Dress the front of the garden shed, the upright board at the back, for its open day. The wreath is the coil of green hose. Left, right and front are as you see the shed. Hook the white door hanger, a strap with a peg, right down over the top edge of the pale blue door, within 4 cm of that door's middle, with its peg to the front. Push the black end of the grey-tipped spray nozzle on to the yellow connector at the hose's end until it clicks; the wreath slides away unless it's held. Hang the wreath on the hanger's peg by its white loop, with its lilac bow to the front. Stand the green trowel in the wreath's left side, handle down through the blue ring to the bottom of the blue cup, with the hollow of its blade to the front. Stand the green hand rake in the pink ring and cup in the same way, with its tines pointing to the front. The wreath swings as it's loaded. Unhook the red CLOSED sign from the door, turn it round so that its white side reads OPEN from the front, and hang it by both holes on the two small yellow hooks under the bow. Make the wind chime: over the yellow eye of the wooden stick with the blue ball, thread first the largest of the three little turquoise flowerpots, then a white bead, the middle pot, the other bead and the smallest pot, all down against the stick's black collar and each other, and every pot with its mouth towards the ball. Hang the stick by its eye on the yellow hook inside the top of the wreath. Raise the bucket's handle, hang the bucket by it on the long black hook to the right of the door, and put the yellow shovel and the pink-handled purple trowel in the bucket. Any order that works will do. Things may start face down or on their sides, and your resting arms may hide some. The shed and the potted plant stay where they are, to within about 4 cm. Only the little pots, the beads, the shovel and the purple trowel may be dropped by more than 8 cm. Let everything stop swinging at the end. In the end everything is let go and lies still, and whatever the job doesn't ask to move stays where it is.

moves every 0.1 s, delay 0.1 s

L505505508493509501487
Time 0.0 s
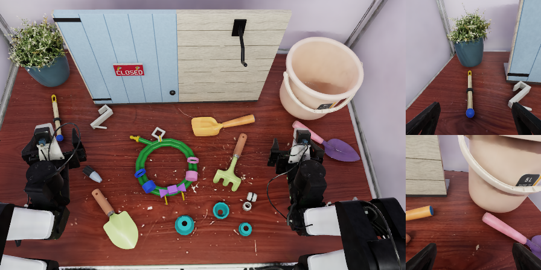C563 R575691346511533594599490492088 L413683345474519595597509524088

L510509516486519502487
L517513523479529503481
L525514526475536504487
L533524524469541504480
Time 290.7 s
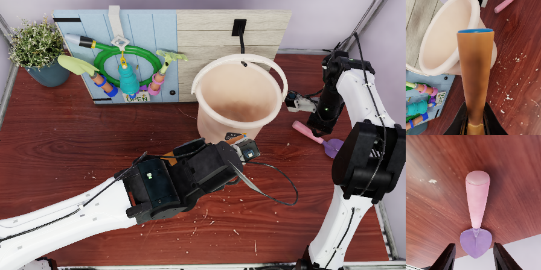C563 R598695357516598491554499584043 L514645319533566568545552427018

L548399533522493447490
L545410544522493447490
L542422552522494449490
L528445559522495455490
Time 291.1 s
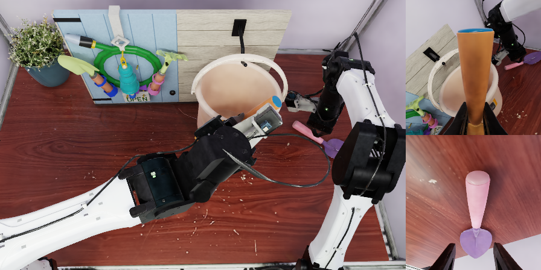C563 R598695357516598491554499584043 L531623331551530580571538441018

L515458560522497460490
L502475550520499467490
L495488539518500474490
L495502521515501481490
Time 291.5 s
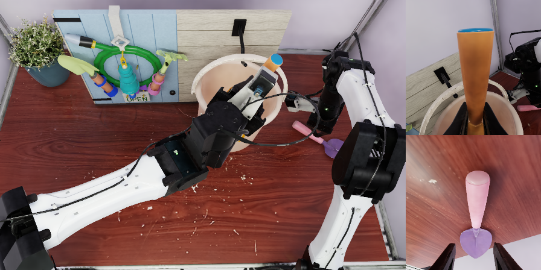C563 R598695357516598491554499584043 L533623349551507586582525449018

L496510509512502486490
L496512502510503489490
L495511500509503490490
L494498501509502491490
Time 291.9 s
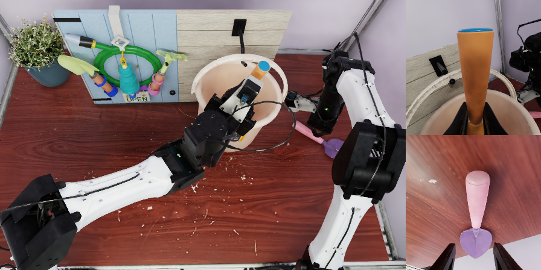C563 R598695357516598491554499584043 L533636353551500586584522450018

L495487500508501491490
L496479499508501492490
L496478498507501493490
L496482498506501494490
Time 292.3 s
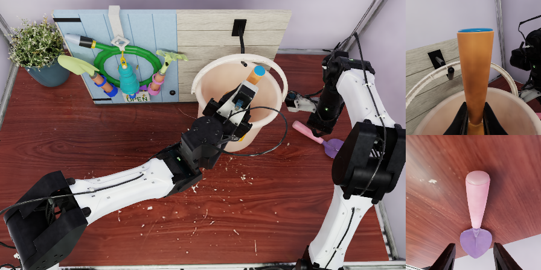C563 R598695357516598491554499584043 L532637354551496586584521450018

L497484498505501495490
L496486498505501496490
L496488499504501497490
L497490499503500497490
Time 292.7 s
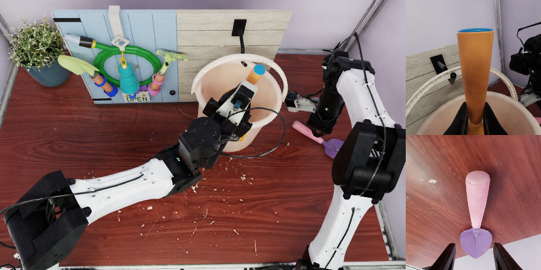C563 R598695357516598491554499584043 L532636353552493585584520450018

L498491499
L498492499
L499495499
L499497499
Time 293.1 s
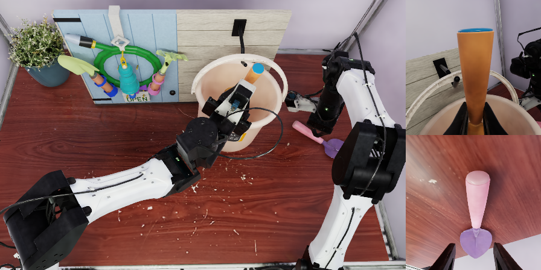C563 R598695357516598491554499584043 L532634353552490585585519451018

L499497499
L499497499
L499497499
L499497499
L499497499
L499497499
L499498499
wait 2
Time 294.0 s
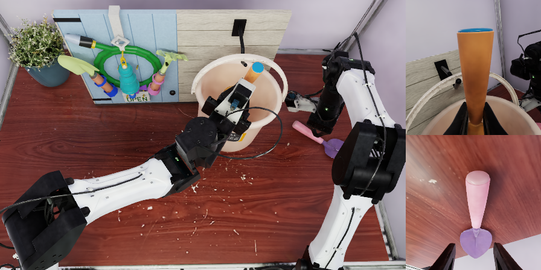C563 R598695357516598490554499584043 L531633353552489585585519451018

L500502500
L500502501
L500502501
L500502501
L501502500
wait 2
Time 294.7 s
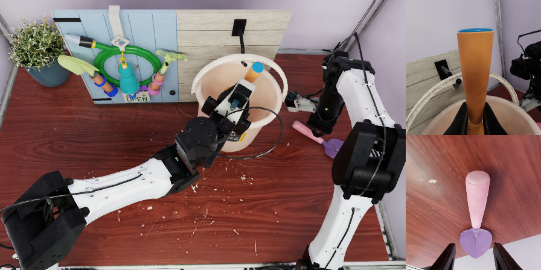C563 R598695357516598490554499584043 L531633353552489585585519451018

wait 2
R502511501
R503520501500501501500
R504522502
R505523504
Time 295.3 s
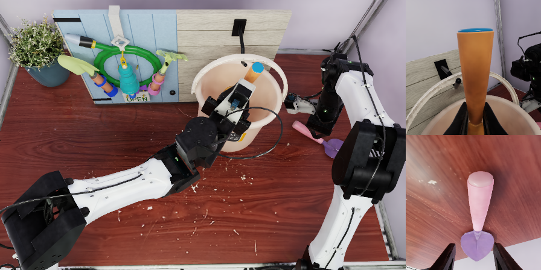C563 R598697357516598490554500584043 L531633353552490585585519451018

R506523505
R506524503
R505521503
R504519502
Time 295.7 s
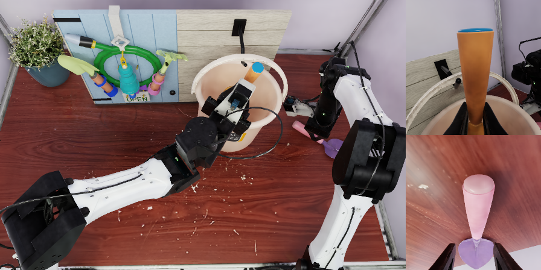C563 R599702357516598491554499584043 L531633353552490585585519451018

R504518502
R504519500
R504518500
R504518500
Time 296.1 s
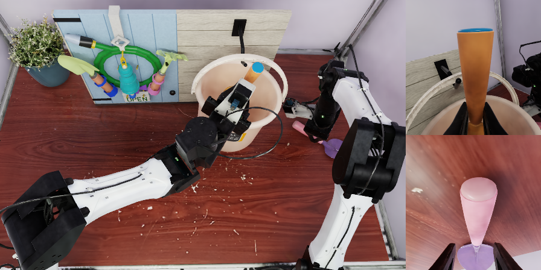C563 R599704357516598491554499584043 L531633353552490585585519451018

R504518501
R504516501
R504514500
R503512500
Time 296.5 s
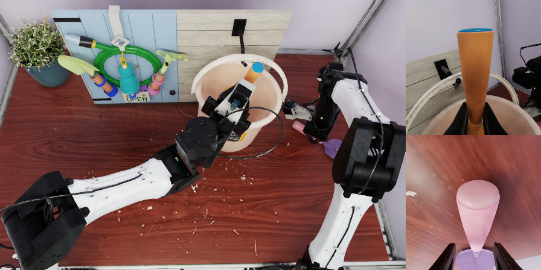C563 R599706357517598491554498584043 L531633353552490585585519451018

R503511499
R503511499499499502482
R503511499498499502482
R502510499499500502490
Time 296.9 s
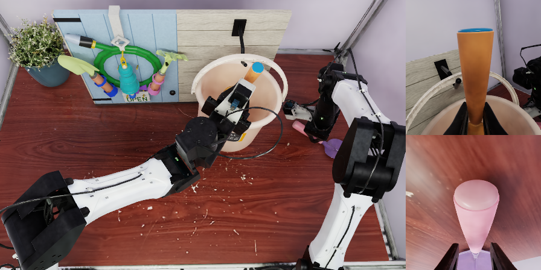C563 R600707357516598491554499584026 L531633353552490585585519451018

R500506500
R498501502
R498499502
R499499501500500500474
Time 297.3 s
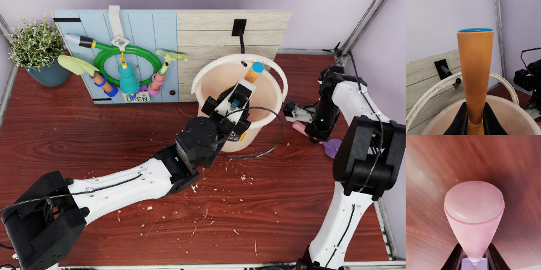C563 R601709357515598491554500584026 L531633353552490585585519451018

R499499501500500500474
R499499501500500500482
R499499501500500500482
R500499501500500500482
R500499501
R500499501
R499499501
R500499500
hold
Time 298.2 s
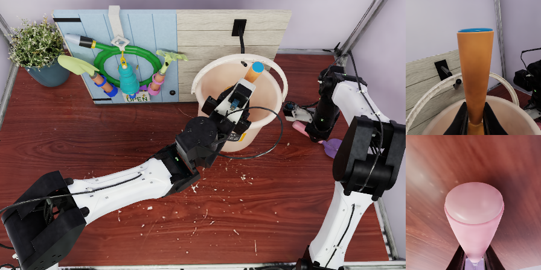C563 R600709357515598491554500584019 L531633353552489585585519451018

hold
R499483500 L500501500500500501530
R497467500500499500490 L500501500500500500530
R495451501502501503490 L500501500499500500524
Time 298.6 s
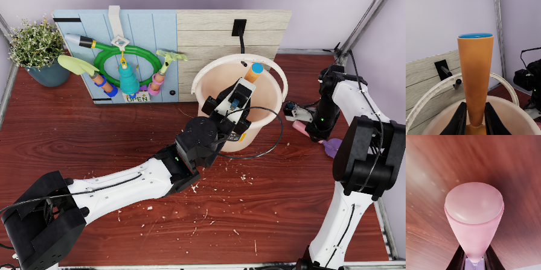C563 R600707357515598490554500584019 L531633353552489585585519451034

R492441500503503506490 L500502500
R482428500509509513490
R472417501515513520490 L500502500
R467409501520517524490 L491504483
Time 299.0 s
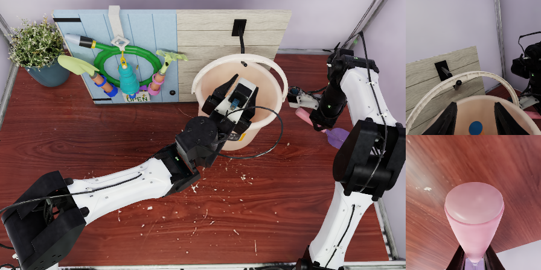C563 R596691361505600496558501582019 L531632353552489585585519451047

R466404502523520526490 L482506467
R465404502525520526490 L478497452
R463406502525519526490 L481477443
R461407501526518526490 L487459447503500496500
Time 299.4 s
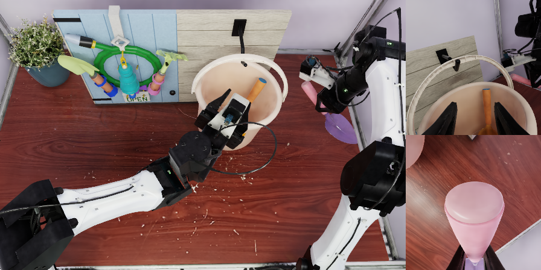C563 R587665362483597519571499570019 L528635342552493585584520450047

R460406502527517525490 L488459453502499498500
R460405500529516524490 L490480473
R459403501532515523490 L493500488499498505500
R456404499534514524490 L496511499498498506500
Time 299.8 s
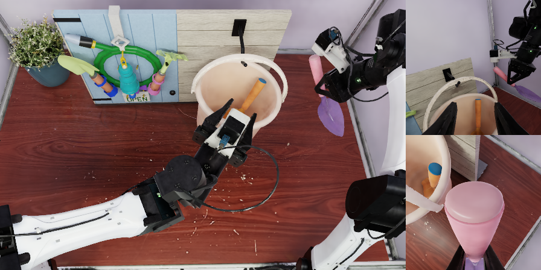C563 R578640361469584544583500556019 L526621330552486584585516450047

R451407498534513525490 L498512500499499505500
R444416496536513527490 L498510500499499504500
R441422496539514529490 L498509499499499504500
R441443494538514531490 L498509499499500503500
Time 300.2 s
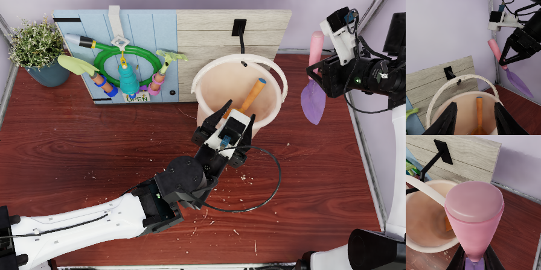C563 R560623355460562567588507547019 L525623330551488585585518451047

R447452495538516533490 L498507499
R465470502533515528490 L498503499
R478480508528514523490 L499497499
R491487513524512516490 L499495499
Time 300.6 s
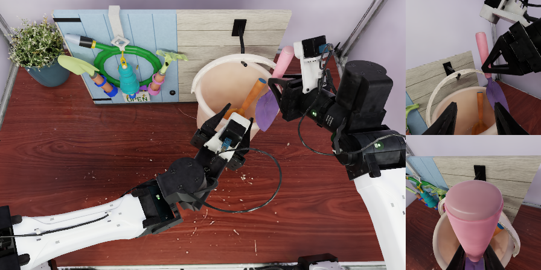C563 R544626350454542578589519543019 L525626330552491585585520451047

R495494514521510511490 L499495499
R495496512520507507490 L499496499
R496497509519506506490 L500497499
R497487506517504505490
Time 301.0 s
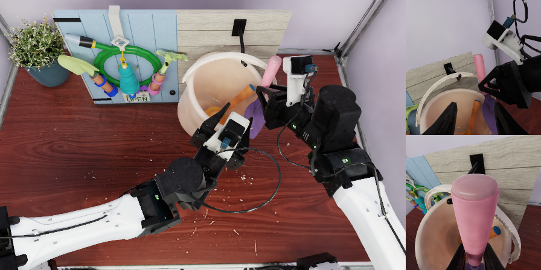C563 R541636352457533584590522538019 L525624330551490585585519451047

R498481504514503505490
R500477503512502504490
R499477502512502504490
R499477502512502504490
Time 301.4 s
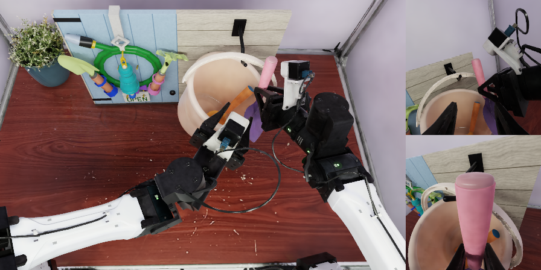C563 R540637353457530585590522537019 L525624330552490585585519451047

R499478502511502504490
R499478501510501504490
R499478501509501503490
R500480501508500503490
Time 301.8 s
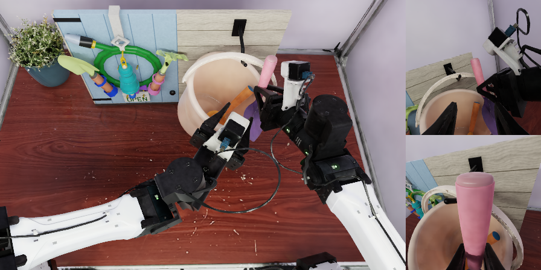C563 R540636353458527587590522537019 L525624330552490585585519451047

R501483500507500502490
R501489500505500501490
R501495500
hold
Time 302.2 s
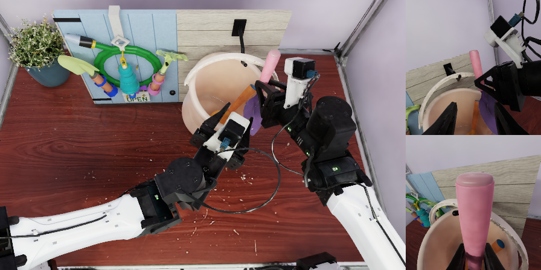C563 R540631353458519588590522538019 L525624330552490585585519451047

R501503500
R501503500
R501503500
R500503500
R500503500
R500503500
R500503500
R500503500
R500503500
R501499500
R500495499
R500491499
R500486499
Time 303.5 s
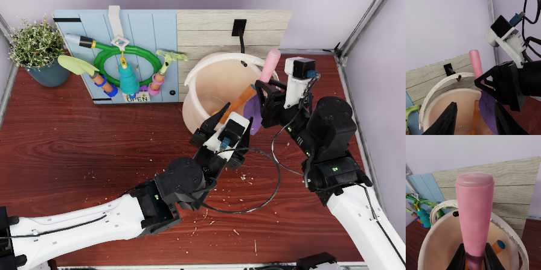C563 R540632353458521588590522538019 L525624330552490585585519451047

R500480499
R499477499
R500476498
R500477498
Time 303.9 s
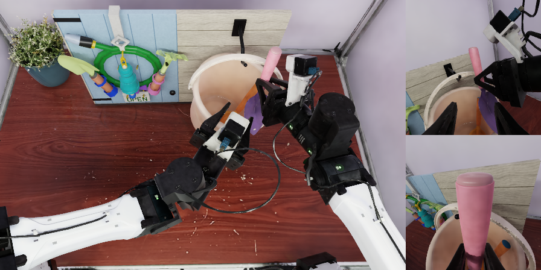C563 R540629353458521588590522538019 L525624330552490585585519451047

R501476497
R501475496
R501474495
R501472494
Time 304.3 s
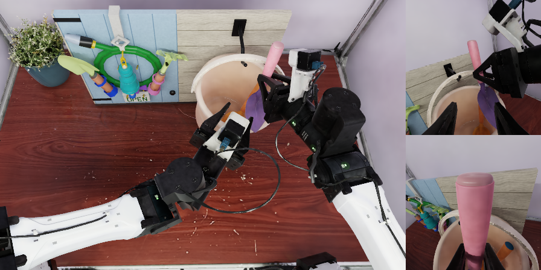C563 R540625353458522588590522538019 L525624330552490585585519451047

R501471494
R501471493
R501474493
R501477494
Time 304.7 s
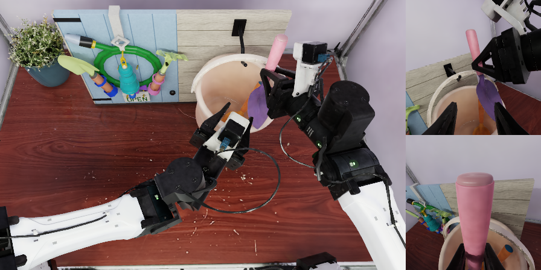C563 R540620352458521588590522538019 L525624330552490585585519451047

R502482495
R501485496
R501488496
R500488497
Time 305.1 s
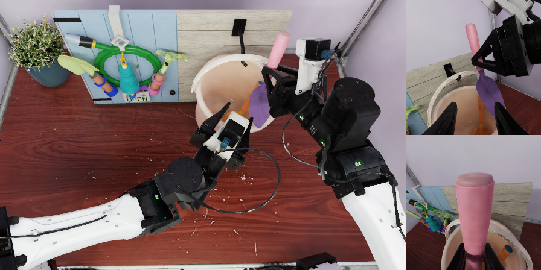C563 R540618351458522588590522538019 L525624330552490585585519451047

R500486497
R500486497
R501487497
R501492498
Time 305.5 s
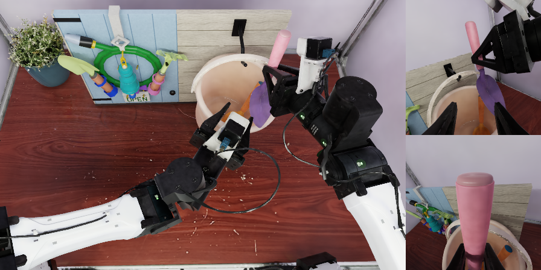C563 R540615351458521588590522538019 L525624330552490585585519451047

R500497499
hold
hold
hold
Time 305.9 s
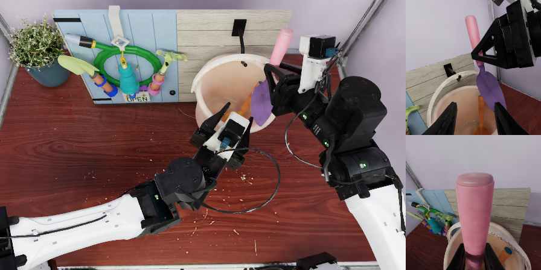C563 R540614350458520588590521538019 L525624330552490585585519451047

hold
R505493506508501501490
R509486511516502503490
R510484506527502510490
R510486499535501516490
R501485495536499515490
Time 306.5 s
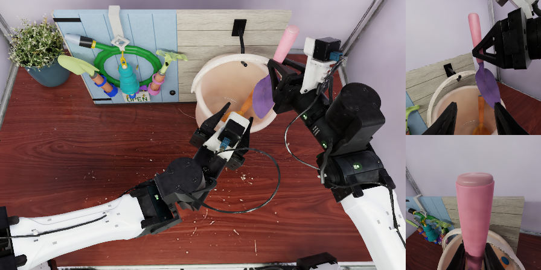C563 R543616353460504591590520539019 L525624330552490585585519451047

R495474494537497512490
R493467494534497509490
R493475494529498506490
R494485494519498504490
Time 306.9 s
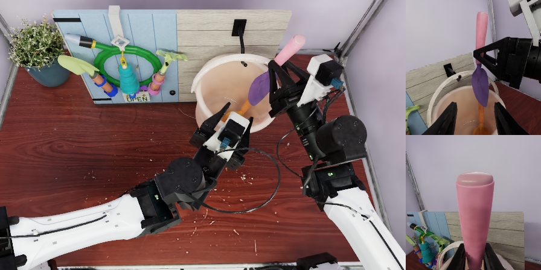C563 R542612353460475588588515545019 L525624330552490585585519451047

R495491494511499503490
R497495495506499502490
R498502497503499501490
R499506500
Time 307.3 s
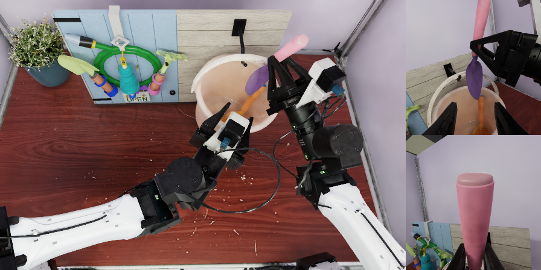C563 R541608351459465584587512547019 L525624330552490585585519451047

R499509501
R499510502
R498509502
R499506502
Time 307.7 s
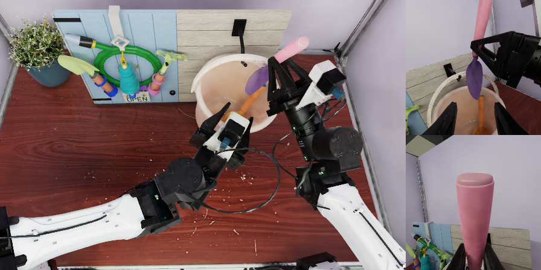C563 R541609351459464584587512548019 L525624330552490585585519451047

R499503501
hold
hold
hold
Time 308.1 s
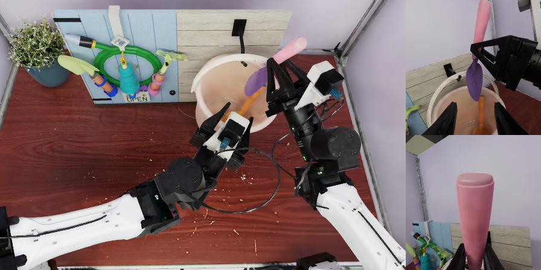C563 R541610351459465584587512548019 L525624330552490585585519451047

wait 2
R500511500
R500522500
R500531500
R500531500
R501525498
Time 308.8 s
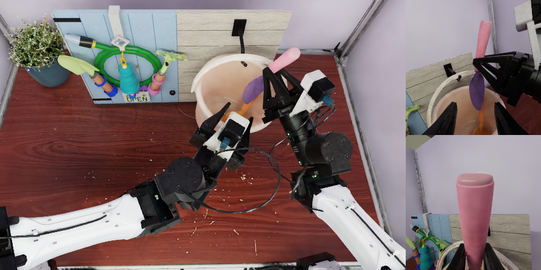C563 R541621352459469586587513547019 L525624330552490585585519451047

R501517497504500501490
R501509496505500501490
R501504496505500501490
R501502496505500501490
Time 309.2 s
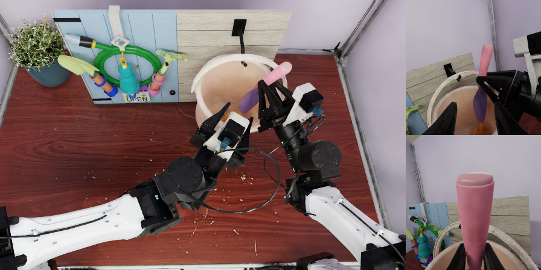C563 R541629352458469585587513547019 L525624330552490585585519451047

R501504496504500501490
R501505497503500501490
R501502498
R501501498
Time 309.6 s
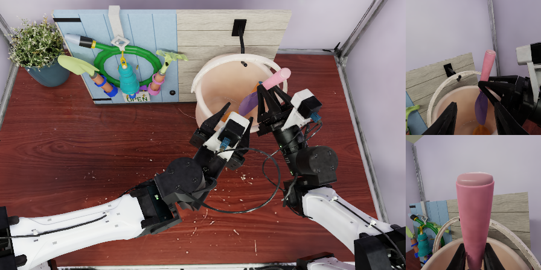C563 R541632352459468585587513547019 L525624330552490585585519451047

R500502498
R500505499
R500505500
hold
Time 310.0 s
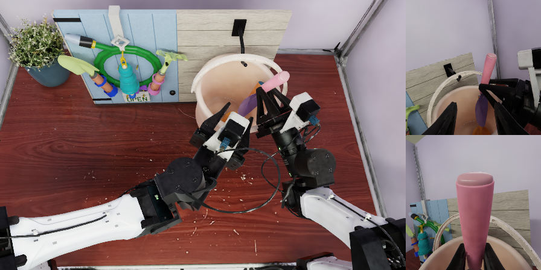C563 R541634351458467585587512548019 L525624330552490585585519451047

R501498499
R501497499
R501498499
hold
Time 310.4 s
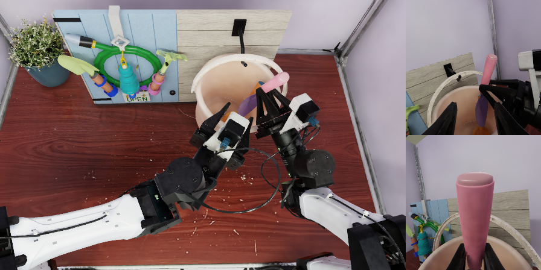C563 R541634351458466584587512548019 L525624330552490585585519451047

hold
hold
R501500500500500500530 L478509497496498500500
R501500500500500500530 L457518494493496500500
R501500501500500500524 L433529488488495500500
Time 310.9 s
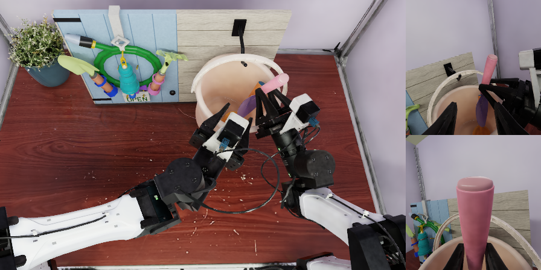C563 R541633351459465584587512548046 L522627329552493585584519450047

R501502501 L420529486486494498500
R501502501 L416530487485493497500
R500502501 L417536486484493498500
R506508489 L420544486482493500500
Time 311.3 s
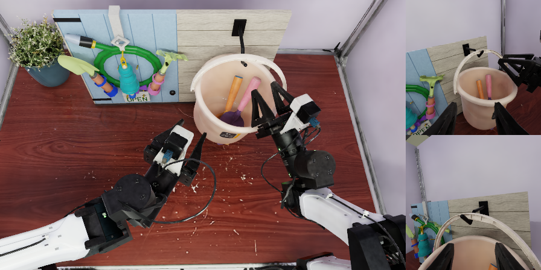C563 R541633351459464584587512548047 L496633323547500588588510453047

R512513476 L421549486481493502500
R519510469 L429549486481495502500
R525496469 L437549485482497503500
R532478479505499501500 L463543489485499505500
